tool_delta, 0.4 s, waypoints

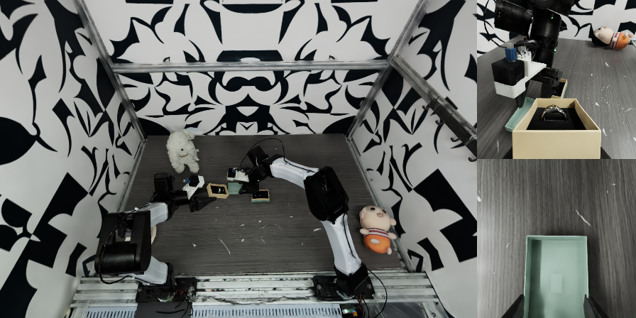R 16 854 521, -55 83 3, 1 -3 100, 50. L -100 747 428, 94 20 29, 30 -1 -95, 46. Camera 886, 0 78 63, 100 0 0

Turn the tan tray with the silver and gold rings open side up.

R492490512506499501497 L504505498497502500498
